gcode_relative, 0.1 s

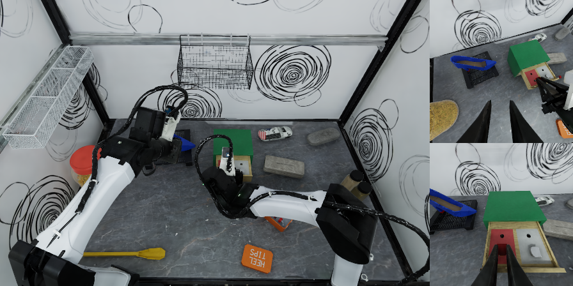R 366 13 157, 91 -2 -41, -2 -100 -1, 15. L 356 177 285, 66 -24 -71, -34 -94 0, 30. Camera -117 58 861, 64 -1 -76, 0 -100 1

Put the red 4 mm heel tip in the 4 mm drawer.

T1 G91 G1 X0.2 Y0.1 Z-0.9 A0.0 B0.0 C0.0 S0.0
